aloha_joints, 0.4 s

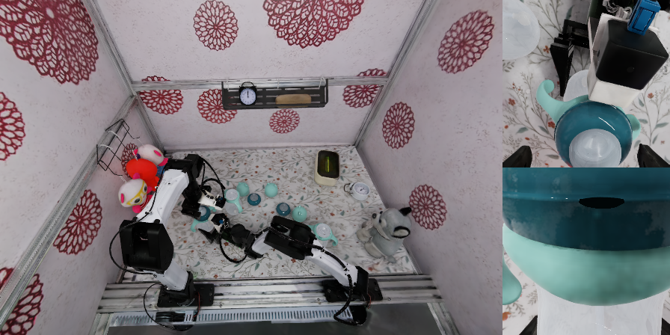R joints 65 148 76 70 5 0, 268 254 47, 48 88 -1, 88 -48 1, 76. L joints -8 93 83 -82 5 97, 274 253 166, -2 -9 -100, -96 26 -1, 82. Camera -138 54 895, 64 0 -76, -3 -100 -2
[-0.134, 1.624, 1.457, -1.424, 0.092, 1.696, 0.87, 1.139, 2.576, 1.332, 1.227, 0.082, 0.004, 0.81]

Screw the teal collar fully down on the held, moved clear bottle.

[-0.123, 1.647, 1.618, -1.557, -0.001, 1.703, 0.88, 1.136, 2.575, 1.329, 1.225, 0.097, 0.013, 0.69]
